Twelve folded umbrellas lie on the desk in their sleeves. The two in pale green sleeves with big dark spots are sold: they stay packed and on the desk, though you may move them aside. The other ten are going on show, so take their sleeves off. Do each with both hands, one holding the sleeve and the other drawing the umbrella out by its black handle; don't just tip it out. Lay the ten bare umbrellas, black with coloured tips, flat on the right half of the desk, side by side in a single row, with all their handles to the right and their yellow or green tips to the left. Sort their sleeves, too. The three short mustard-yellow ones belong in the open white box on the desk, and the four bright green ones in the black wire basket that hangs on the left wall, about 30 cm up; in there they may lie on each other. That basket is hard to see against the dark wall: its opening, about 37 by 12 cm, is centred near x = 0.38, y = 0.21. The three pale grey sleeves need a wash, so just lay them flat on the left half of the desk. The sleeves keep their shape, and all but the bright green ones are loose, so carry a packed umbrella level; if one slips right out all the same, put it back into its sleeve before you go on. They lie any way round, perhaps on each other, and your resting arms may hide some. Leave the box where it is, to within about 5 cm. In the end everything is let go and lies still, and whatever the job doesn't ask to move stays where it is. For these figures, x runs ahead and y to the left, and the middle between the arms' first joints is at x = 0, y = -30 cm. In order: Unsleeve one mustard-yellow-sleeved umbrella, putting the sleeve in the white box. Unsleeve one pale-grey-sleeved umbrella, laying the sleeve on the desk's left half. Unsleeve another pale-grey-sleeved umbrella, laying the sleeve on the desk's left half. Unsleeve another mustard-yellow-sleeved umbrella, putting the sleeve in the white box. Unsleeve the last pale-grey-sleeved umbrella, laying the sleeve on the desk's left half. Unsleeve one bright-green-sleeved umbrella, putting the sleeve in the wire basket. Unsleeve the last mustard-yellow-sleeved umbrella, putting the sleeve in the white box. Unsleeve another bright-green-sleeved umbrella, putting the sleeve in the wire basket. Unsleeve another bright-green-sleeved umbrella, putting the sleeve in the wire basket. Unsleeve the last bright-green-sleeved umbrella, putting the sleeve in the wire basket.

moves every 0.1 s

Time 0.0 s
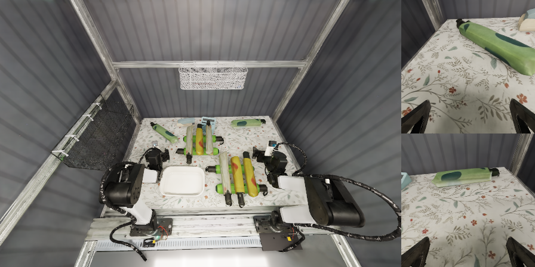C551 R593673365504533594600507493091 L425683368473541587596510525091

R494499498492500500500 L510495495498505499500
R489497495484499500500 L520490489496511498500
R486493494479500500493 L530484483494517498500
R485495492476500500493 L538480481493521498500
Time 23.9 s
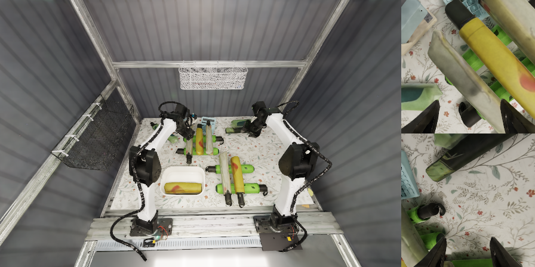C551 R568662385480594528587530461050 L477661387522591537578506438068

R478493476499474492500 L493510513492462494500
R483497480499480493500 L491511502493468494500
R485499479498480493500 L494509503494467492500
R487500480499482493500 L495508506495468491500
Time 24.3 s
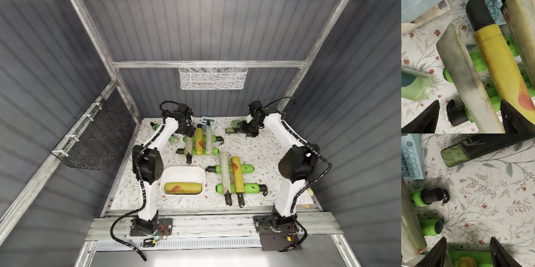C551 R562659381480594527594526480050 L477662387518592536593496464068

R487501480498482493500 L496508505495468491500
R490502483498486494500 L496508506496476494500
R491502485498487495500 L496507506498481496500
R494503486498488495500 L496507506499485497500
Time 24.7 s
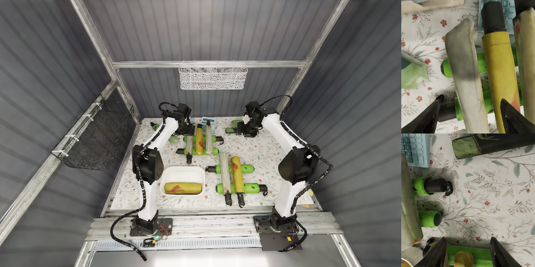C551 R559657378480595526597523492050 L476662387518592535598486485068

R493503486498489495500 L497507507499487498500
R492503485497489496500 L496507507499488499500
R492503486497489496500 L497507507499489499500
R492503486497489496500 L497507507499489499500
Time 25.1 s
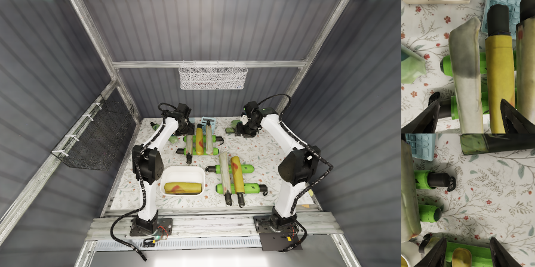C551 R557657376480595525598520501050 L476662387518592535598483496068

R493503487498491496500 L497507507500491500500
R495502488498493497500 L497508507500493501500
R498503490497495498500 L497508507501495502500
R499504492497496498500 L496508507501497502500
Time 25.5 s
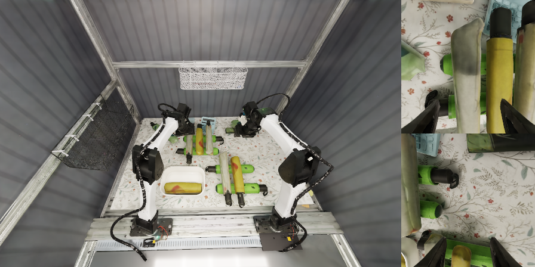C551 R555656375480595525598519506050 L476662387518592535598481501068

R500505493497497498500 L496508507501497503500
R500505493497497498500 L496508507501498503500
R500505493497498498500 L497508507501498502500
R499505494497498499500 L498507506
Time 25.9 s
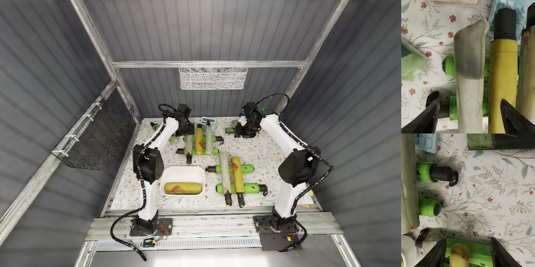C551 R555657374481595523598518507050 L476663388516592535598482503068

R499504496 L499503505
R499502498 L500501503
R500502500
hold
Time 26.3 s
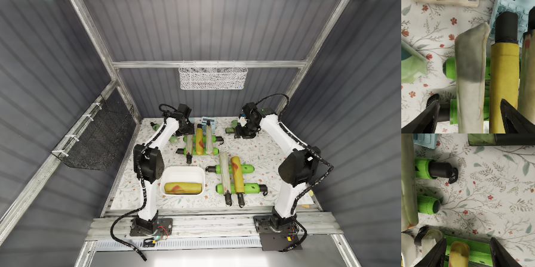C551 R555657373481596522598517508050 L476664389515592537598483503068

hold
hold
R499502501
R500501501
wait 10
L501507502
L502515506501501500500
L505528511
L506539515
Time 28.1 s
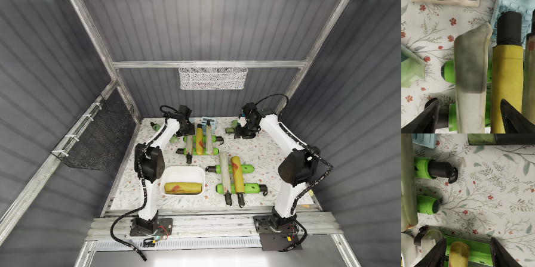C551 R555657373481596521598517508051 L476668390515592537598483503068

L505532513
L505524511
L505515510
L505509509
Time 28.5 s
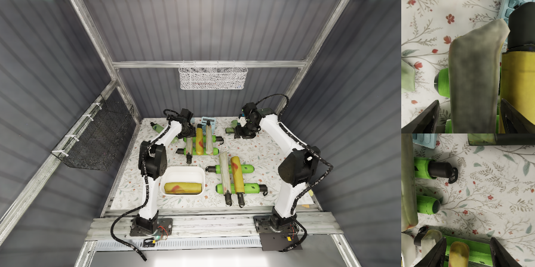C551 R555657373481596522598517508051 L477676393515592536598483503068

L504510506
L503508503501501500485
L502504501501501500485
L502503500500501500491
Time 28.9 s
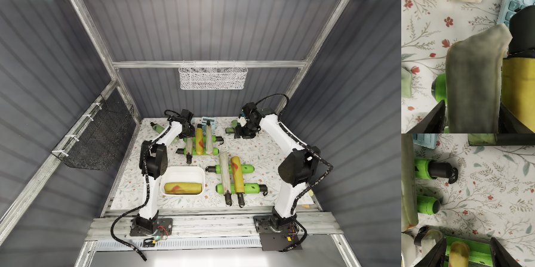C551 R555657373481596522598517508051 L477678395515592537598482503054

L502503499
L502503499
L502503499
L501502499500500501460
L501502499500500501460
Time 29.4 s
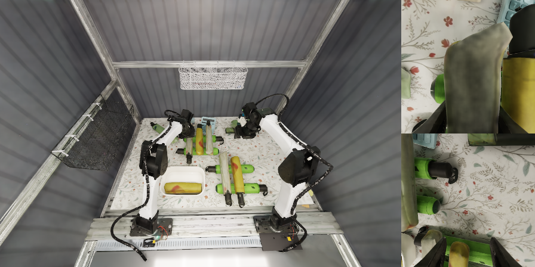C551 R555657373481596522598517508051 L478678395516592537598482503046

L500502499500500501460
L499501500500500501460
L499502500500500501460
L499502500500500500460
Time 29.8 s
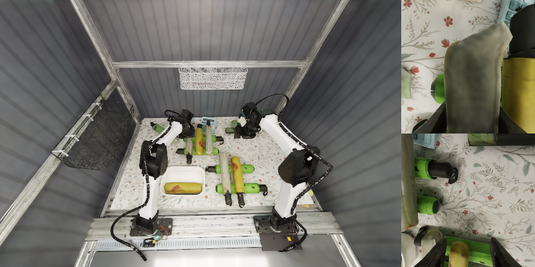C551 R555657373481596522598517508051 L478678395515592537598482503045

R496499497501497499505 L499494500
R492498495502493498505 L499486500
R488496492502489498500 L500471499
R485494489503486497500 L500457499
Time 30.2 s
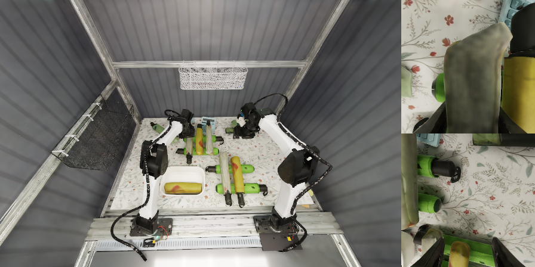C551 R553657373481596521598517513055 L477677395515592536599483503045

R487494489503487497500 L500451500
R487492487504486497500 L504448499502493497490
R487490485504484497500 L507452495500487495490
R486488483505482497500 L510465492499480493490
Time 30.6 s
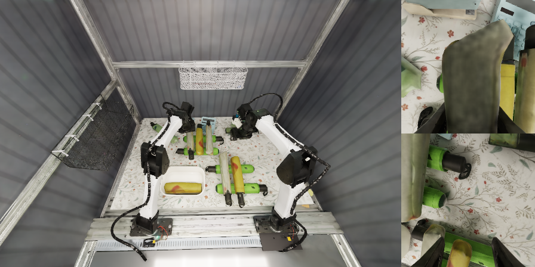C551 R549657371480596520596514526055 L479664396514591539598481508043

R485485481506481497500 L512474491499477492490
R485484480507481497500 L510482491500474491490
R485484480507481497500 L509481493502473491490
R486485482507481498500 L508481496504472490490
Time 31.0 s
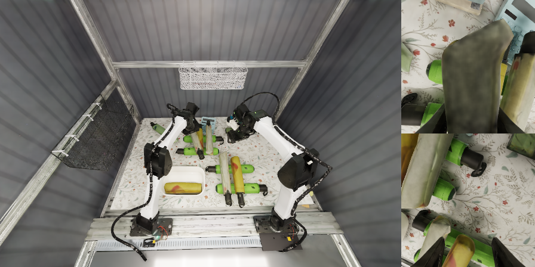C551 R544655366479596521590510543055 L484665393510592538593478530043

R486486483507481498500 L508477498507472490490
R486486483507481498500 L509472501510471490490
R484486483507480499500 L514470502512471489490
R489487487506485499500 L514470503511479490490
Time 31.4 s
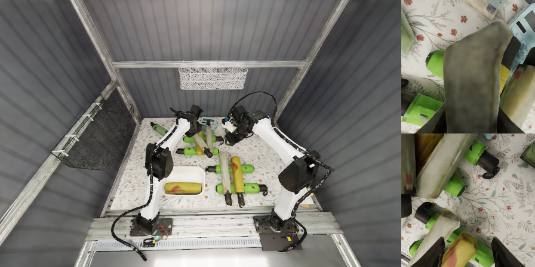C551 R539653363478595521581506558055 L486666392503591541582474551042

R491488488506487500500 L512471502511481490490
R492489488506488500500 L508471503511481491490
R491488488506488500500 L507472503510481491490
R492488490505490501500 L507472504510486492490
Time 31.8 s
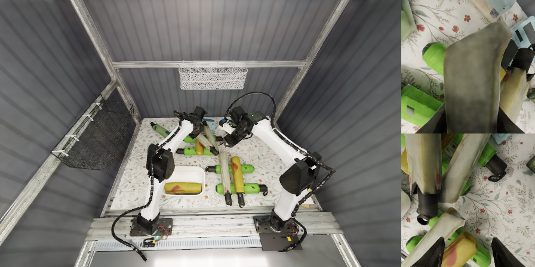C551 R537652361477595521575504566055 L489666391499589545573470562042

R492488491505491501500 L506472504510487493490
R493488491505491501500 L504473504510487494490
R491488490505490501500 L503472504510486494490
R490487489505490502500 L504472504510486494490
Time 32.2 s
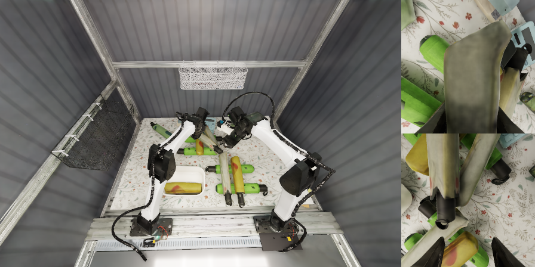C551 R535651360476595521570502572055 L491666391498589546566466567042

R492488490505491502500 L502473505510487495490
R494489492504494502500 L500473506509490496490
R496490493503495502500 L498473506509492496490
R497491494503497502500 L497474506508495497490
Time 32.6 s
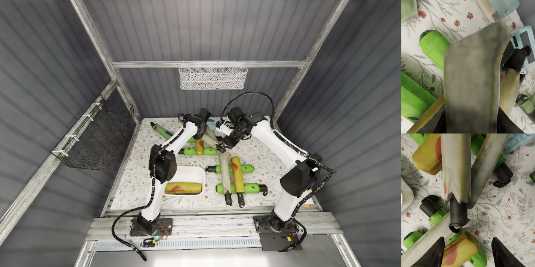C551 R534651359475594522567500575055 L492666390496588548561464571042

R497491494502497502500 L497474506508496497490
R497491494502497503500 L497474506507496497490
R497492494502498502500 L497475505507497497490
R498495495 L498476504506498497490
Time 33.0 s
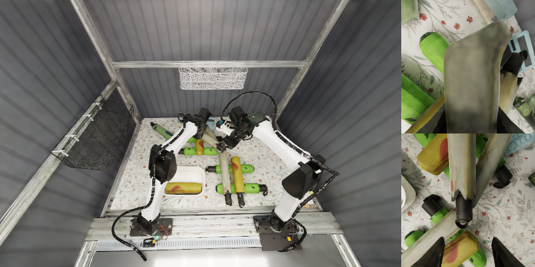C551 R534648358474594523565500576055 L492664391495586550559462571042

R498498498 L499478503505499497490
L500484502503500498490
R500502501 L501492502
R500502501 L501499502
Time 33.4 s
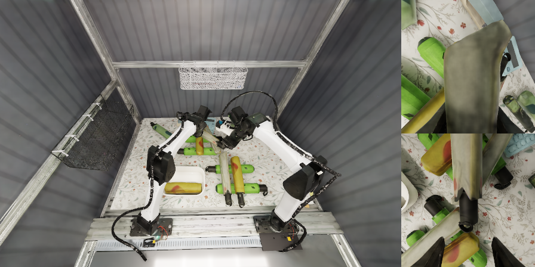C551 R533648357473593524565500576055 L492658392496584554557457570042

R500503501 L500502500
R500502501 L499505499
R500502501 L500505499
R500502501 L500505499
R500502501 L500505499
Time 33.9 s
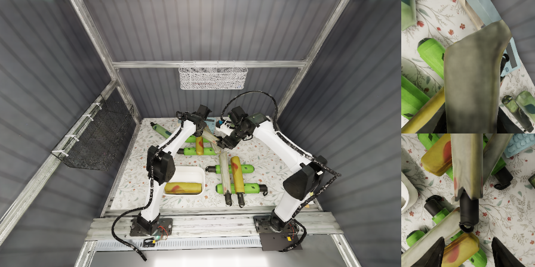C551 R533648357473593524565500576055 L492658392496584554557457570042

R500502500 L501505499
R500502500 L501505500
R500502501 L501505500
R500502501 L501505500
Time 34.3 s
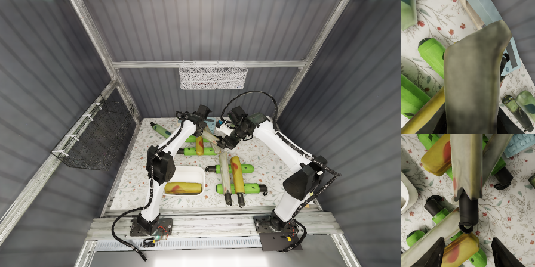C551 R533648357473593524565500576055 L491658392496584554557457570042

R500502500 L501505500
R500502500 L501505500
L501505500
L500505500
L500504500
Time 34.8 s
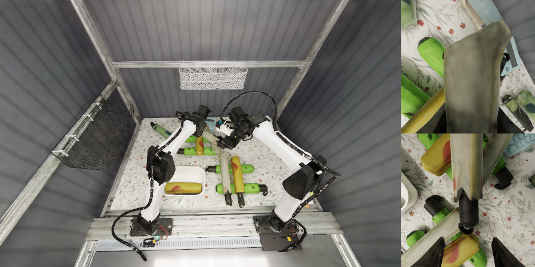C551 R533648357473593523565500576055 L492658392497584554557457570042

L500504500
L500504500
L500503500
hold
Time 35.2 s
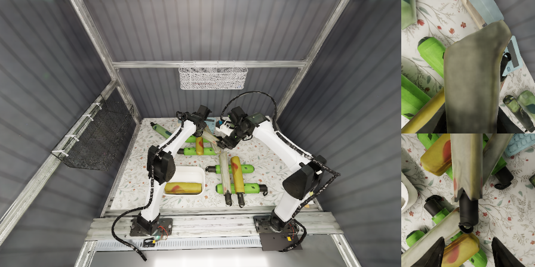C551 R533648357473593523565500576055 L492659392496584554558458570042

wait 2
R498507504500499501500
R495514508501498502500
R489526513501498502500
R485534517502498502500
R487526516502498502500
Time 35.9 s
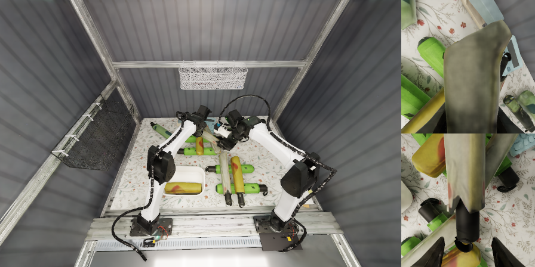C551 R531657360473594522564501577055 L492659392496584554558458570042

R487518513503498502500
R487510511504498503500
R489508507503498503500
R491509505
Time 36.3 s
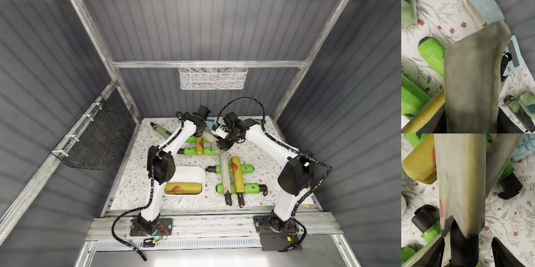C551 R529661363471593524564500577055 L492659392496585553558458570042

R494506503501499501486
R495503502501499501486
R496501500501499501492
R498501501
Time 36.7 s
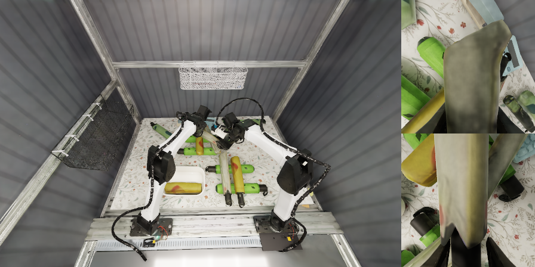C551 R528662363471593524564500577042 L492659392496584554558458570042

R498502500
R498501500
R498501500500499500460
R498499500500499500460
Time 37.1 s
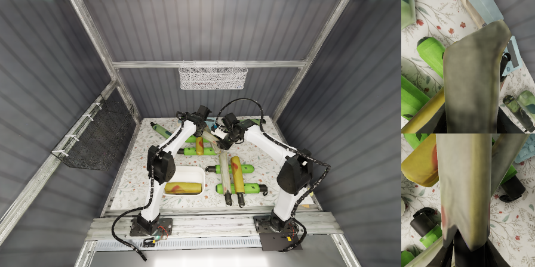C551 R527662363470592524563500577034 L492659392496584554558458570042

R500499500500500500467
R500499500500500500467
R500499500500500500467
R505500497 L499500500
R509500493 L498500501
R520501484 L494500504
R531499476 L491498507
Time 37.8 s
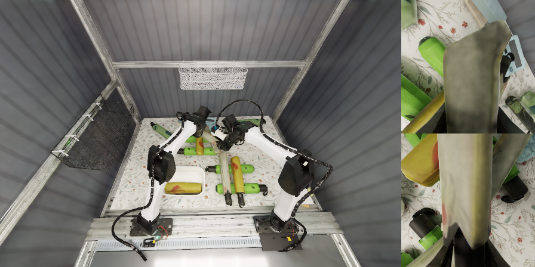C551 R528664362469592524563501578034 L491660391496585552558460571042

R540496469 L487495511
R543494468 L484493516503499499490
R535493475 L487492515503499499490
R534492477 L488492516503500499490
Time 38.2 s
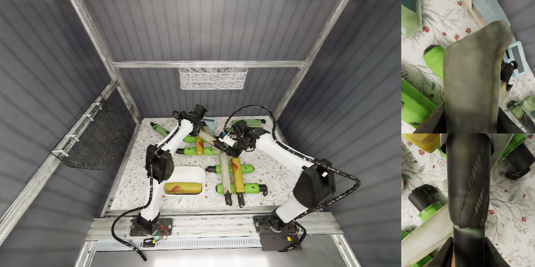C551 R539665352470593523563501578034 L487660394496586551557460571043

R536493477 L489492517503501499490
R532493478 L490494515
R534493476 L487494516
R534493475 L486495516
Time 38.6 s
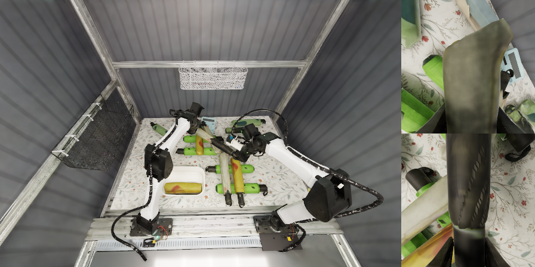C551 R549665345471593522563501578034 L483659397496585553557459571042

R531493477 L489496514
R532493475 L488497514
R532493475 L487498514
R527493477502498502490 L489500512
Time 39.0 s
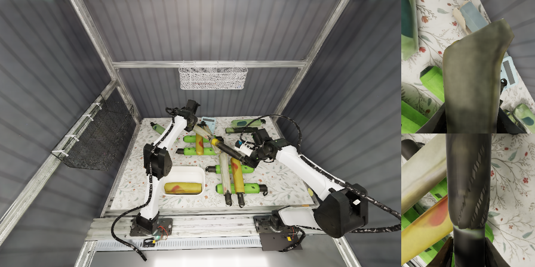C551 R560667337473594521564501577034 L478657402497583555556456570042

R527491492505495502490 L478505512498502502490
R526491507507491502490 L469509512496503503490
R526493514508491502490 L466510512495503504490
R522495524508488501490 L463512504494505505490
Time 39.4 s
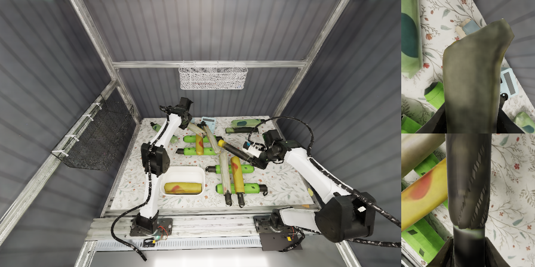C551 R570667337475594522561498579034 L469657407496584555557457570042

R516496533509486501490 L465514496492507506490
R514494543511484501490 L466516488490510507490
R509489537512488502490 L477508489493508505490
R509486539513488502490 L476503488494508505490
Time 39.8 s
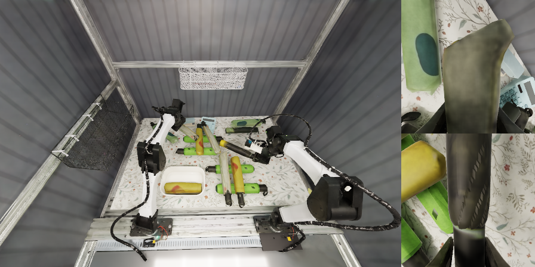C551 R576670346475595521552495586034 L458664407494588548562466570042

R510486541513487502490 L473499486495509505490
R515489547513487502490 L467497485495510506490
R511490537511490502490 L473491488497508505490
R511489536511489502490 L473489491498507505490
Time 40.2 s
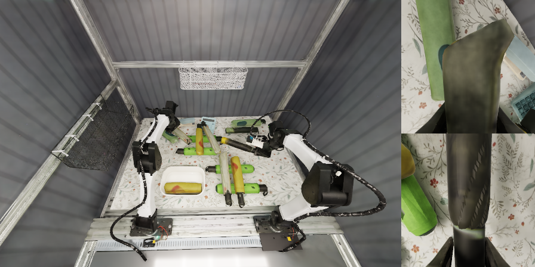C551 R581671357475594524542488590034 L448668404493590542568473569042

R511488538511488503490 L473491489498509505490
R515488546512487503490 L469495486496510506490
R512490534510491503490 L474494488497507505490
R511490533510490503490 L474492491498507505490
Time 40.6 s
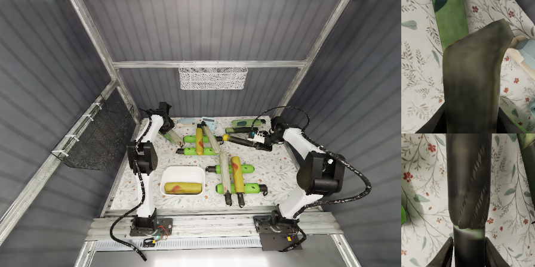C551 R587672368474593527533482593034 L438669401491592539573480566042

R511489534511488503490 L475493490497508505490
R514489543511487504490 L471495488496509506490
R512489532509491504490 L477493489498507505490
R512490530509490504490 L475494488497507505490
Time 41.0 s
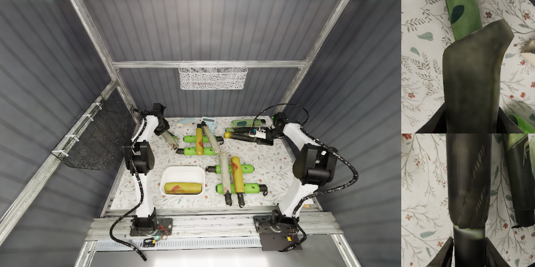C551 R592673379472591530523476594034 L430672399489593535577486562042

R510489530509489504490 L474494488497508506490
R511489535509488505490 L473492490498508506490
R515491537509488505490 L468495488497508507490
R516492535508488505490 L466496489497508507490
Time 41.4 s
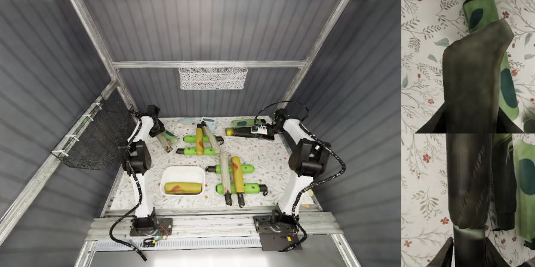C551 R597674391470589534512468594034 L421674397487594532581492558042

R511491527507489505490 L473494491498507507490
R511495526507489505490 L476500492499507507490
R510499526507489506490 L477508492499507507490
R506498518505491507490 L484505494500505505490
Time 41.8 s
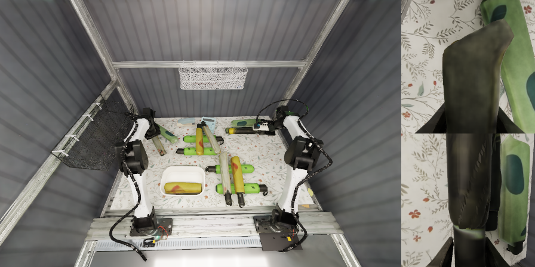C551 R602676402467587537502462592034 L413679394485595529585498553042

R505508512503493507490 L486507498501504505490
R502513505502495506490 L490508502503503504490
R500508504503496506490 L494506501502502504490
R499509503503498506490 L495507500502501503490
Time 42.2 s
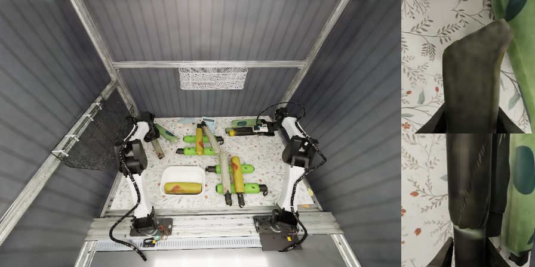C551 R603683405465587535498462592034 L411684393484594528586499551042

R499509502503499507490 L495506502503501503490
R499511500502500507490 L496509501502500502490
R499508501502500506490 L496505500
R499506501502500506490 L496502502
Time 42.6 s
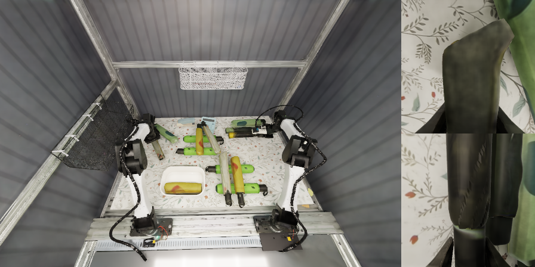C551 R603688405464587535497461592034 L411688393483594530586499551042

R499504501502500506490 L496504501
R499504500502501506490 L497507499
R499505499501501506490 L497509497
R499505499501501507490 L497510497
